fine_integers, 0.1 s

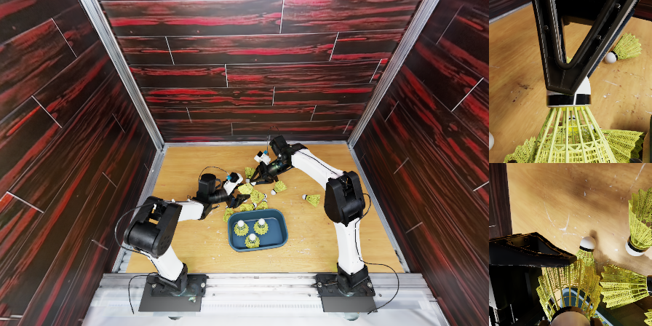R 370 17 159, -16 76 -63, 14 -61 -78, 23. L 343 62 126, 39 -86 -32, -90 -44 7, 63. Camera -118 45 884, 63 2 -77, 0 -100 -2
37005,1670,15926,-22354,-2377,1020,2342,34263,6191,12564,18318,-10774,12459,6294

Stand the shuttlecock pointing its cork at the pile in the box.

37005,1670,15927,-22354,-2373,1022,1784,34263,6191,12564,18318,-10771,12458,6090
